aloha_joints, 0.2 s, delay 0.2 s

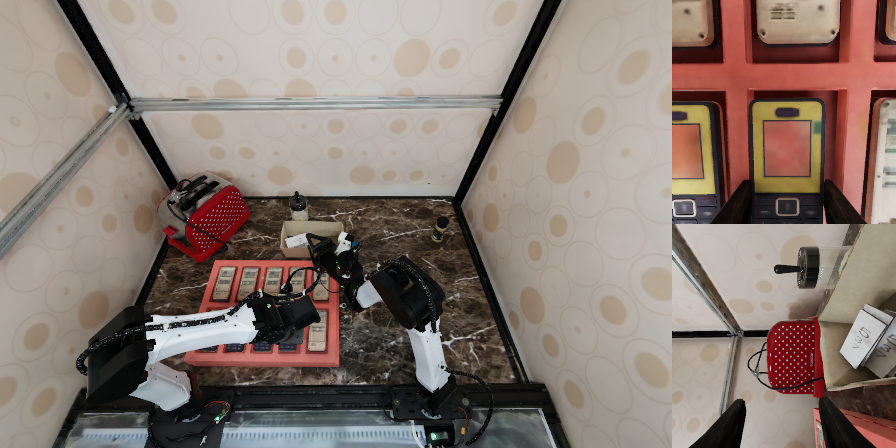R joints 36 119 49 70 -4 90, 422 14 138, 77 64 0, 0 0 -100, 55. L joints -63 88 55 -47 -16 -61, 170 70 66, 32 -2 -95, -2 -100 1, 48. Camera -129 -55 885, 64 -1 -77, -1 -100 0
[-1.096, 1.536, 0.952, -0.821, -0.280, -1.065, 0.51, 0.631, 2.082, 0.858, 1.224, -0.073, 1.567, 0.59]

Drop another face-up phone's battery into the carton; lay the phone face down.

[-1.093, 1.532, 1.109, -1.004, -0.269, -1.072, 0.39, 0.631, 2.082, 0.858, 1.224, -0.073, 1.567, 0.60]
